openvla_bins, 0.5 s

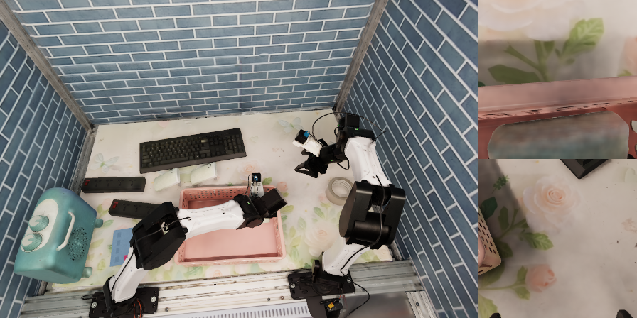R 217 7 894, -60 20 78, 42 -75 51, 73. L 73 158 937, 15 -5 99, 99 -3 -15, 77. Camera 904, -1 -57 -82

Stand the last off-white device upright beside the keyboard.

128 128 128 128 128 128 203 128 128 128 129 129 128 101
